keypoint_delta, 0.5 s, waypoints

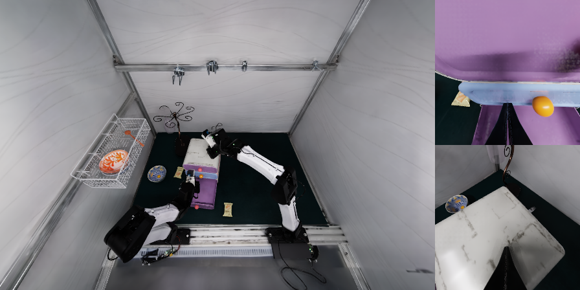R -48 663 514, -53 68 51, 69 0 72, 0. L -141 805 404, 10 36 93, 99 2 -11, 0. Camera 903, 0 77 64, 100 0 0

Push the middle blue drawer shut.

R498507501502504499502504499 L495488483507497499507497500
